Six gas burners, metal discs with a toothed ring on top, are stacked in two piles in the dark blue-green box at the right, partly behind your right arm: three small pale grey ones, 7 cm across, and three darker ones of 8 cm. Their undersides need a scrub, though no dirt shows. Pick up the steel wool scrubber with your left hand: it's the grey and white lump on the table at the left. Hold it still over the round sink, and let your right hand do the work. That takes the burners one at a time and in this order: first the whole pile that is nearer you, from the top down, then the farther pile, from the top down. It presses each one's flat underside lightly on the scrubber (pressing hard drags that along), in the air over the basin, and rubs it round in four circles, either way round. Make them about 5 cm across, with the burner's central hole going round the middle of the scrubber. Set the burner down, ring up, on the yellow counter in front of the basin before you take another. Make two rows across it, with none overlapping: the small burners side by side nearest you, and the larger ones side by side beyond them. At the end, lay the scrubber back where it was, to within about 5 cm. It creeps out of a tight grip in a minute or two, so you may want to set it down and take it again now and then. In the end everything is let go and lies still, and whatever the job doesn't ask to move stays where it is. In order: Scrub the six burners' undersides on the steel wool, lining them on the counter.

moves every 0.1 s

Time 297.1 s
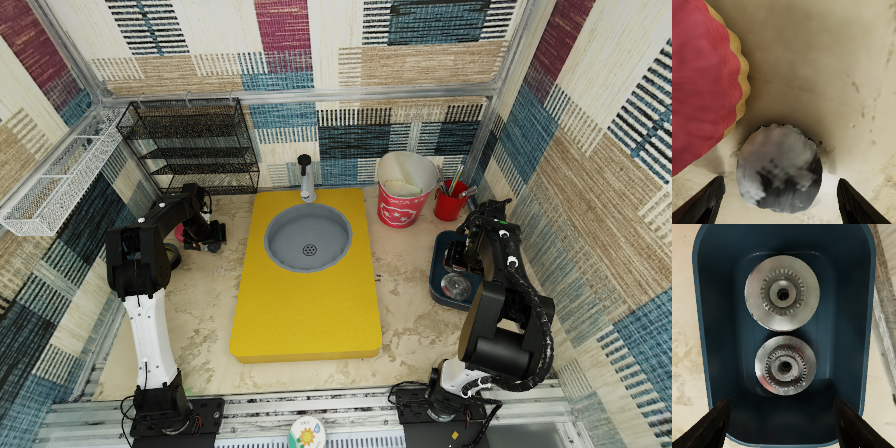C550 R583683368509596527594501467073 L392707406498598518597497525080

R500499495497499500500 L498504498
R500499496497499500500 L498505497498499499500
R500499496 L498505497
R500500498 L499504498
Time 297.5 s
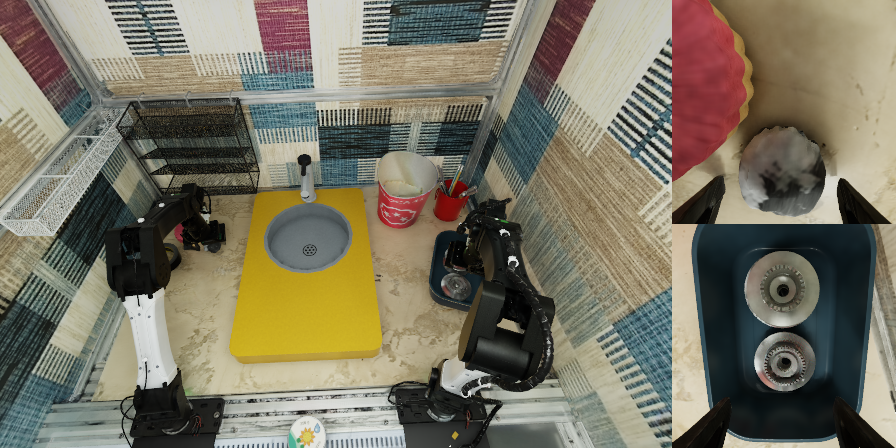C550 R583683367509596526595500467073 L391707406498598518597497526080

R500501498 L500503498
hold
L501498499
L501498500
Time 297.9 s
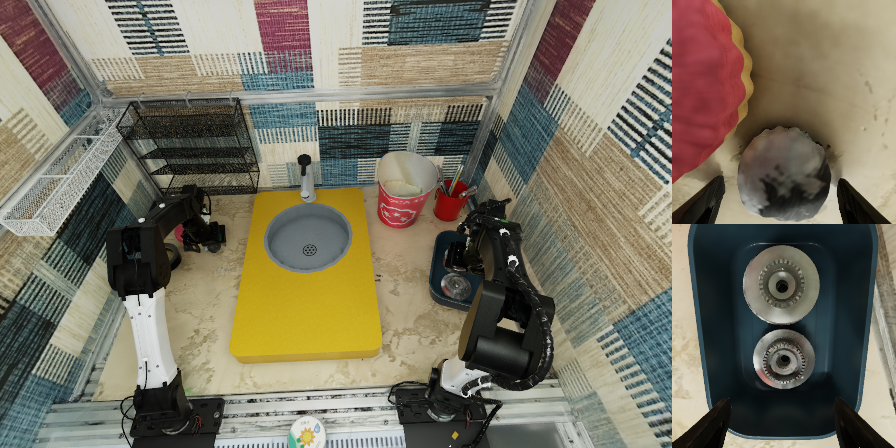C550 R583683367509597524595500467073 L391709405499599516596497526080

L501498500
L501498501
hold
hold
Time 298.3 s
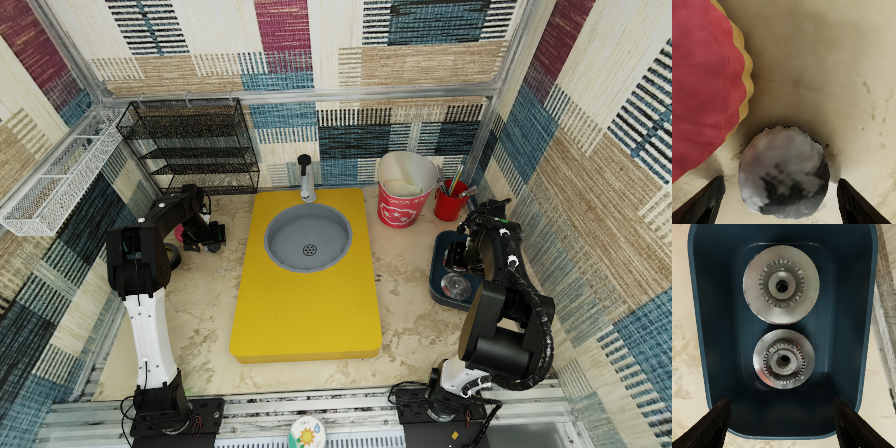C550 R583683367509597524595500468073 L391708405499599516596497526080

hold
hold
hold
R501509500 L500499502500500500487
R501518500 L499498505500500500487
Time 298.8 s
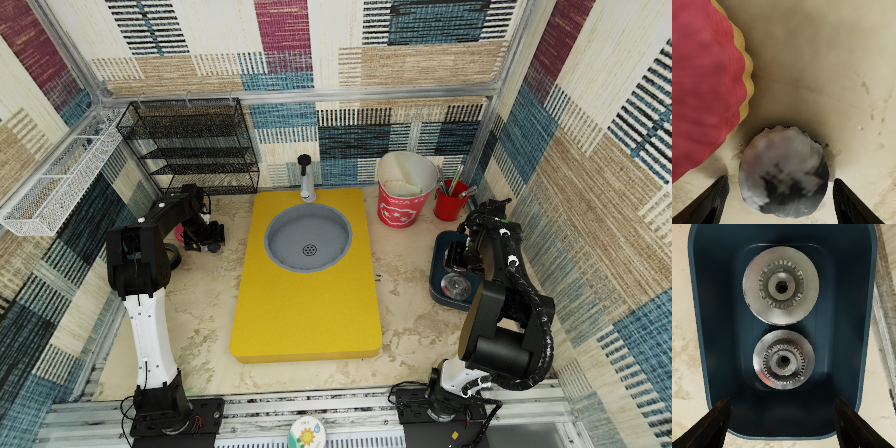C550 R583683367509596525595500467073 L391708406499599517596497526071

R500529499 L500498505500500500466
R499538497 L500500503499500500473
R499541497 L500503498498500500486
R500538500501499500500 L500505497
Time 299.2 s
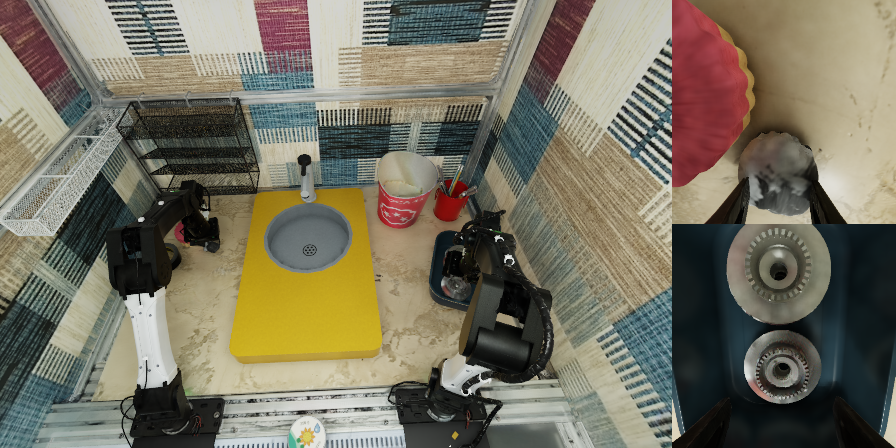C550 R583692366508597523594500467073 L391706407499598518596496526041

R501534501 L500506497
R501530502 L500505497
R500520502 L500497489
R499512502 L501488482
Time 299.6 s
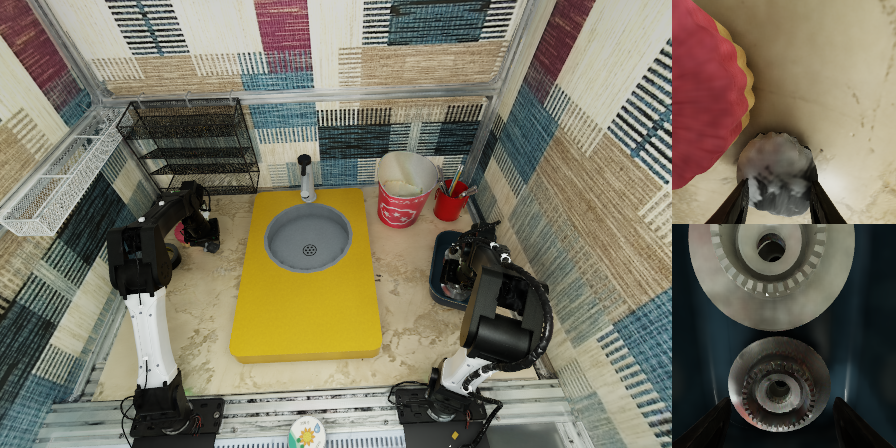C550 R583701366509597524595499468073 L391707407499599517596497526041

R499506501 L502487459
R498505499 L502484440
R497506496 L503484429
R497506495 L501485434504500500500
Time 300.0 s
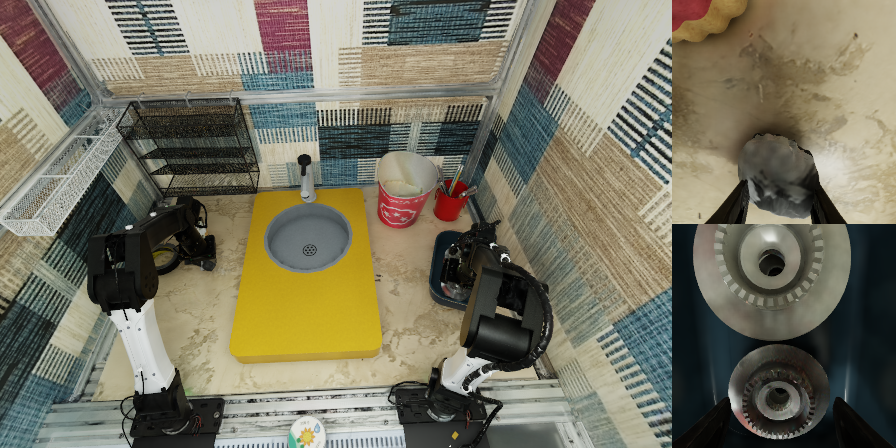C550 R584702367509596526595499468073 L394706385500600509596498527041

R497506495 L499489450507500501500
R498503498 L498491463508500501500
L498495479509500501500
L498499487508501501500
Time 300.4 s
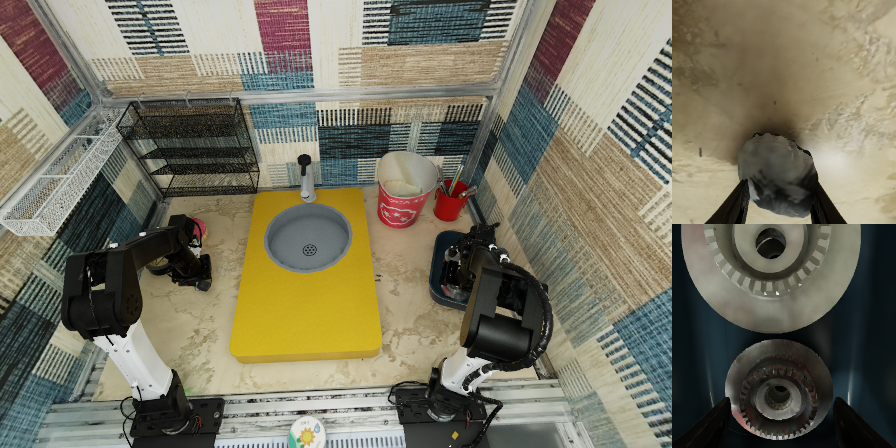C550 R583703366509596525595499468073 L394706370500599510596498528041

L497502492507501501500
L497505493506501501500
L497502495505501500533
L498500496504501500533
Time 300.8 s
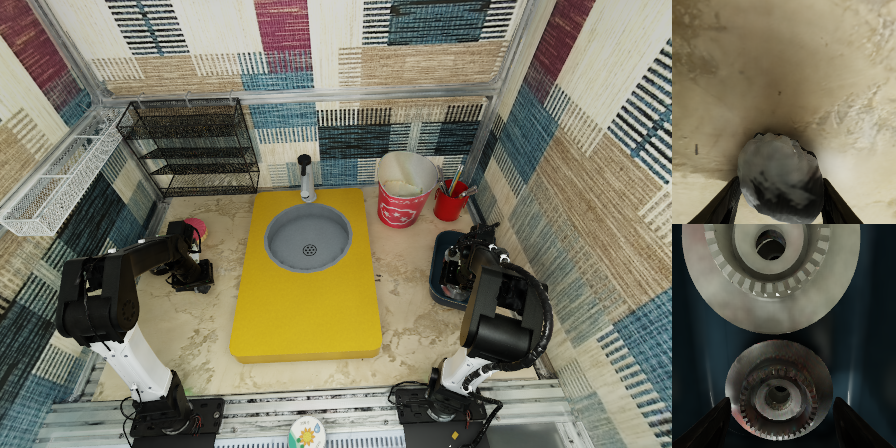C550 R583703366509596525595499468073 L394708368499599513596497528064

L498499497503501500518
L499496501504502501500
L499495501499502499500
L499493502495502498500
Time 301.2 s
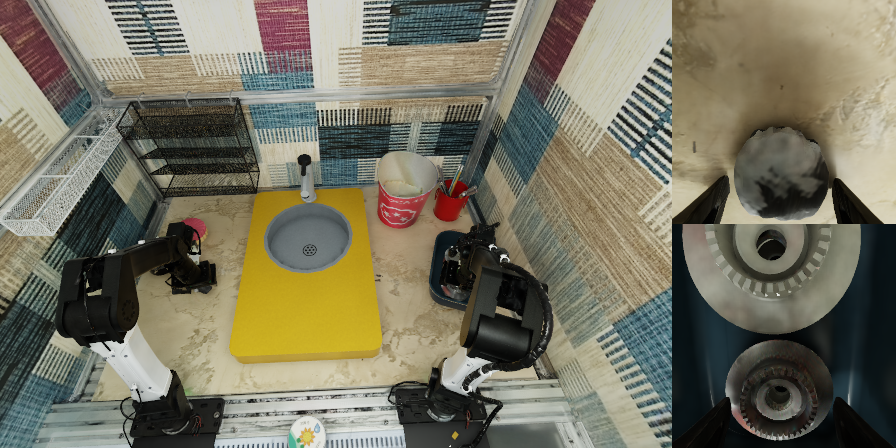C550 R583703366509596525595499468073 L394709368499599513596497528073

L499491503486502496500
L499490503478502494500
L499491498470502492500
L501491488465502491500
